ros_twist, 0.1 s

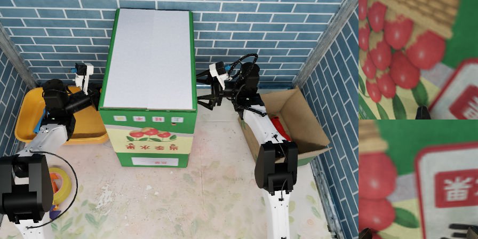R 566 -90 230, 2 100 -1, 100 -2 -7, 93. L 568 189 239, 58 -81 -7, -74 -56 37, 0. Camera -5 5 963, 52 -5 -85, -2 -100 4

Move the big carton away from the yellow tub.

right_twist: {linear: {x: 0.000, y: 0.001, z: 0.008}, angular: {x: 0.00, y: 0.01, z: 0.03}}
right_gripper: {position: 0.094}
left_twist: {linear: {x: -0.002, y: 0.004, z: 0.009}, angular: {x: 0.01, y: 0.00, z: 0.05}}
left_gripper: {position: 0.000}
